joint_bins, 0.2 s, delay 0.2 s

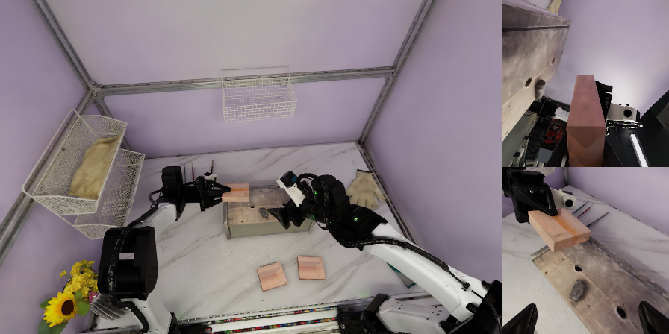R joints 32 72 60 -20 -11 -7, 312 -54 259, 59 62 -52, 73 -69 -1, 91. L joints -4 107 64 15 87 -83, 377 111 223, -3 -100 -3, 34 -4 94, 21. Camera -50 55 882, 63 -4 -78, -8 -100 -2

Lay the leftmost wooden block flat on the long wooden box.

117 140 149 103 105 102 255 116 126 123 142 126 124 0
